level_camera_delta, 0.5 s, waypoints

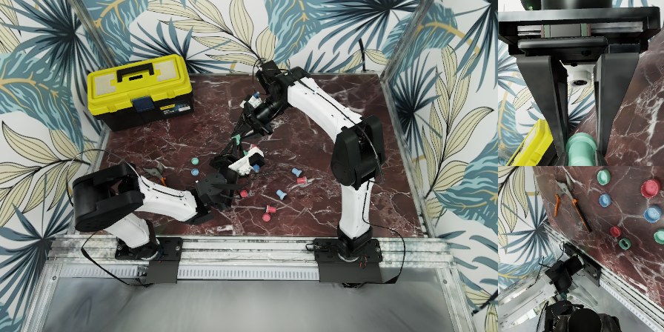R -45 671 449, -74 60 -30, 65 76 -10, 24. L -52 672 420, 19 -2 98, 62 78 -11, 17. Camera 879, -2 89 46, 100 2 0

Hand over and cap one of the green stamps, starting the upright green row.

R500501500500500501520 L499500500500500500483
